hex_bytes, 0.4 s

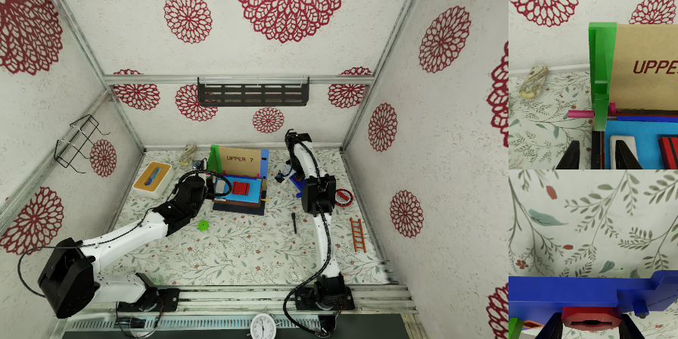R 210 808 631, 22 97 6, -47 5 88, 42. L -182 647 498, 11 34 93, 99 1 -11, 28. Camera 879, 0 77 64, 100 0 0

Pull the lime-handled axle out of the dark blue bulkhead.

803803804800800800FFF800800800800800800B32
